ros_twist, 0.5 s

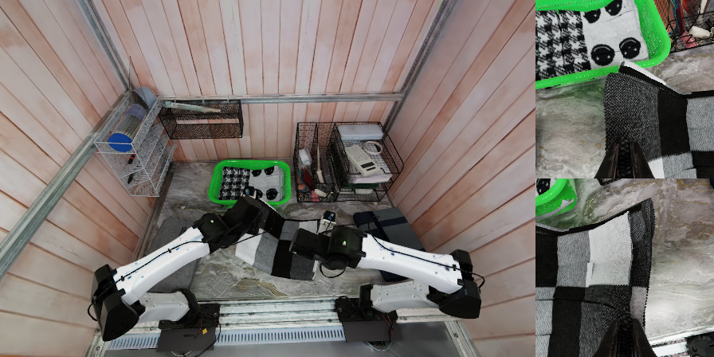R 158 -132 191, 51 -3 -86, -29 -95 -14, 9. L 264 83 212, 65 -22 -72, -28 -96 3, 9. Camera -128 28 887, 64 -1 -77, -3 -100 -1

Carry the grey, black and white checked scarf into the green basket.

right_twist: {linear: {x: 0.030, y: 0.011, z: 0.033}, angular: {x: 0.06, y: 0.00, z: 0.02}}
right_gripper: {position: 0.000}
left_twist: {linear: {x: 0.019, y: 0.018, z: 0.028}, angular: {x: 0.00, y: 0.00, z: 0.05}}
left_gripper: {position: 0.000}
